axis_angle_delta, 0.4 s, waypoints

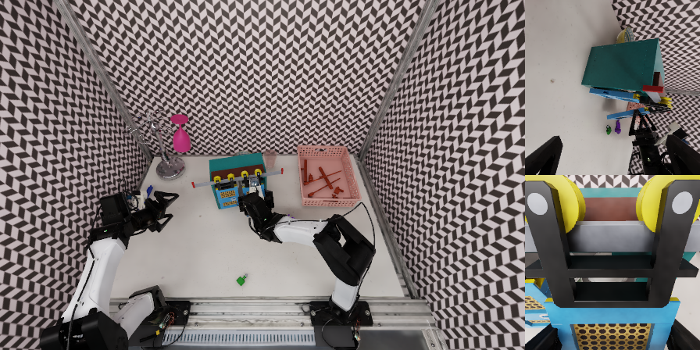R 391 -10 145, 90 18 -39, 20 -98 0, 86. L 295 275 206, 71 -49 -50, 31 -42 85, 93. Camera -119 -55 878, 64 1 -77, 0 -100 -1

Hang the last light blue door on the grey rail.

right position: 1.1 0.2 0.4; rotation: 0.25 -0.97 -0.05 9.3; gripper: 4.5
left position: 0.0 0.0 0.0; rotation: -0.35 0.86 -0.36 0.1; gripper: 9.4
